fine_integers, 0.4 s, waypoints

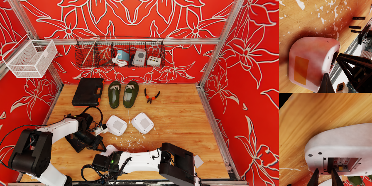R 144 69 44, 43 10 -90, 55 76 34, 20. L 192 146 67, -27 -66 -70, -25 -66 71, 0. Camera -110 -45 873, 67 0 -75, 0 -100 0
14378,6860,4377,9122,25807,3366,2018,19170,14626,6724,23179,-4401,-1972,0

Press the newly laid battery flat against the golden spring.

15433,6619,5735,9177,26349,4283,0,18996,15183,5771,23587,-4522,-2139,0
